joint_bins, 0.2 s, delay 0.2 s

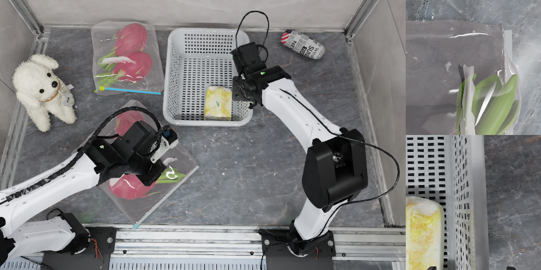R joints 24 105 83 -43 14 21, 421 -168 125, 46 -6 -88, -5 -100 4, 52. L joints -45 75 46 -39 8 -1, 190 86 88, 17 -36 -92, -71 -69 14, 2. Camera -49 -31 909, 38 0 -92, 1 -100 1

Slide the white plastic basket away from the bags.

126 132 124 137 127 126 140 128 128 128 128 128 128 0
